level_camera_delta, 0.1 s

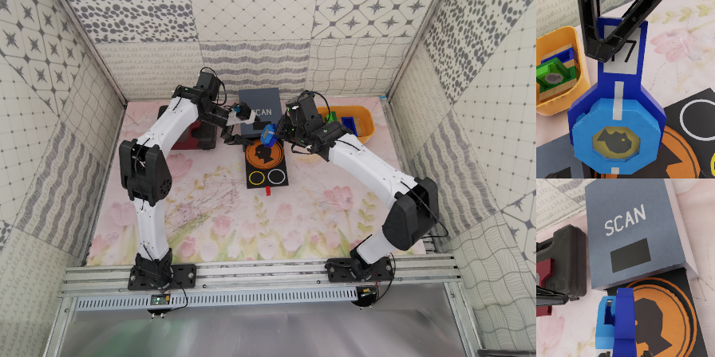R 47 690 564, -35 65 67, 86 51 -5, 15. L -47 719 578, 86 50 -6, -23 28 -93, 79. Camera 941, 0 87 49, 100 0 0

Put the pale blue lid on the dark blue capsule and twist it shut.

R500500500500500500485 L509507499500502499501
